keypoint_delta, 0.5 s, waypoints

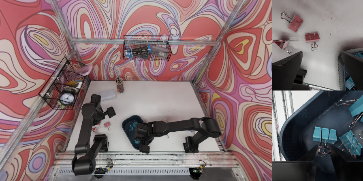R 48 827 242, -34 94 3, 13 1 99, 17. L -212 738 354, 10 97 23, 90 -19 40, 70. Camera 883, 1 76 64, 100 -1 0

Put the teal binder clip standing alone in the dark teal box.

R500502500498501480504501521 L500500500496501498504499502
